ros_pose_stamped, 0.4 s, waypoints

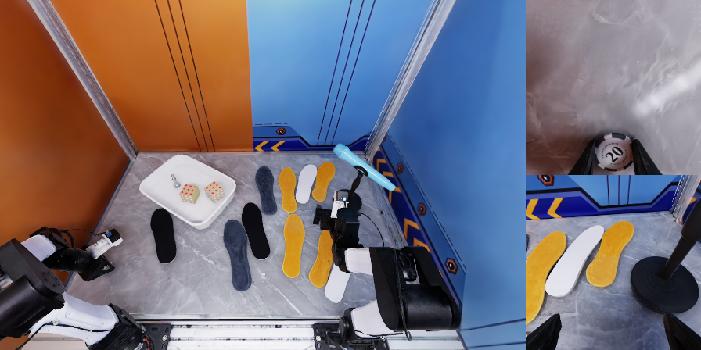R 381 -313 81, 91 -8 -41, -9 -100 -1, 92. L 201 467 15, 21 -15 -97, -58 -82 0, 37. Camera -61 -64 788, 65 0 -76, 0 -100 -1
right_pose: {position: {x: 0.3811, y: -0.3128, z: 0.0808}, orientation: {x: 0.839, y: -0.042, z: 0.543, w: 0.021}}
right_gripper: {position: 0.0916}
left_pose: {position: {x: 0.2009, y: 0.4668, z: 0.0149}, orientation: {x: 0.945, y: -0.300, z: 0.124, w: 0.040}}
left_gripper: {position: 0.0369}

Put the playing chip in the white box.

right_pose: {position: {x: 0.3813, y: -0.3127, z: 0.0811}, orientation: {x: 0.838, y: -0.042, z: 0.543, w: 0.021}}
left_pose: {position: {x: 0.2024, y: 0.4723, z: 0.0569}, orientation: {x: 0.947, y: -0.297, z: 0.123, w: 0.027}}
left_gripper: {position: 0.0000}
